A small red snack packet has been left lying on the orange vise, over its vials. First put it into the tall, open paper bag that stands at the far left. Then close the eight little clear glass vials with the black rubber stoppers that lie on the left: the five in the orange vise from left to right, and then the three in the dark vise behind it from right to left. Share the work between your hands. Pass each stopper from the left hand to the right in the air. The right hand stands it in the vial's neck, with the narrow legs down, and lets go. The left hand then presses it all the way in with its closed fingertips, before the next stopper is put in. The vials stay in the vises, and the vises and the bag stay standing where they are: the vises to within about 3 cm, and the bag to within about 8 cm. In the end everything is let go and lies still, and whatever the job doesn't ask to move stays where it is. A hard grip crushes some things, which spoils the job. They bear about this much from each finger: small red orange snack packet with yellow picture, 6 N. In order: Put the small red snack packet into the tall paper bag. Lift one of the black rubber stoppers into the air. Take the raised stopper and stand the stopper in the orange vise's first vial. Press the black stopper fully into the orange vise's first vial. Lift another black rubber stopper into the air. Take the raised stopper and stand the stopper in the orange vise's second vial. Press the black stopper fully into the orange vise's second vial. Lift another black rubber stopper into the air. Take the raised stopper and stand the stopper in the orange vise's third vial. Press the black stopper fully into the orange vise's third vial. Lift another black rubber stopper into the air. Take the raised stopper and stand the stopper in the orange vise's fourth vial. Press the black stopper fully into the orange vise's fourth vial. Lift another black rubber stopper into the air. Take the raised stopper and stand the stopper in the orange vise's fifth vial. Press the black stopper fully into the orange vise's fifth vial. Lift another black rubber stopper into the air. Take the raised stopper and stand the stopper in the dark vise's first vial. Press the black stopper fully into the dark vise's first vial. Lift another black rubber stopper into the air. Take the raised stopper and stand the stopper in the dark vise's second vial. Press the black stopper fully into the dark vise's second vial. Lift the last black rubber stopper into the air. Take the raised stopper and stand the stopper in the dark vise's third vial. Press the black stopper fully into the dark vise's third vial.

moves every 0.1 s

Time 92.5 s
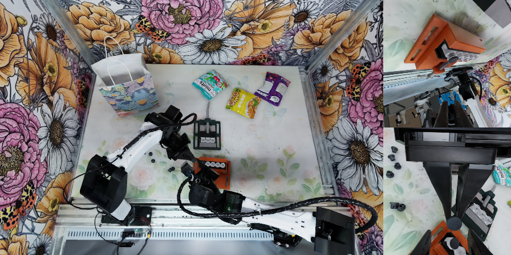C571 R495700284464554577572463559041 L495702288563568461574463555009

R500497503
R500499501
hold
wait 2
R500502502500500499500
R500504505500501499500
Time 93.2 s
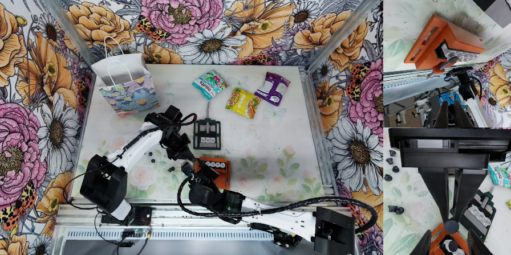C571 R495699285465552577573464558041 L495702288563568461574463556009

R501504506500502498500
R499503506
R498502505
R498502504499501499500
R498502504
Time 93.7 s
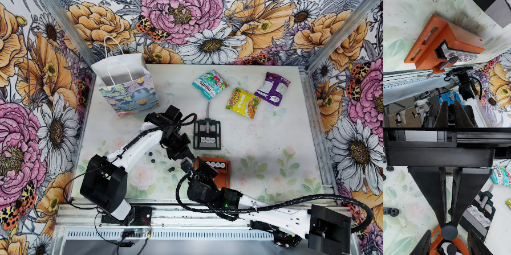C571 R494701287467553578574463556041 L495702288563568461574463556009

R498500502
hold
R501502499
R501502499
R501502499
R501502499
R501502499
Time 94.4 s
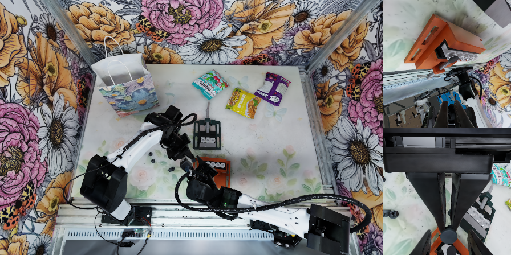C571 R494700288467553578574463556041 L495702288563568461574463556009

R500502499
hold
hold
hold
R499501499500500500472
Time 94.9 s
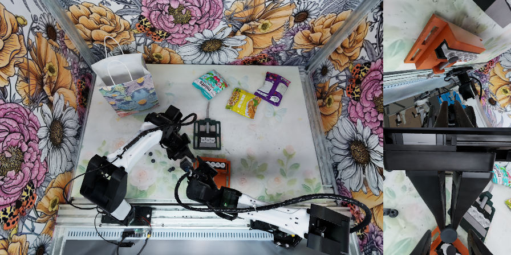C571 R494701287468554578574462556035 L495702288563568461574463556009

R499501500500500500472
R500501500500500500486
R500500500
hold
hold
R500500500500500500506 L499500499500500501512
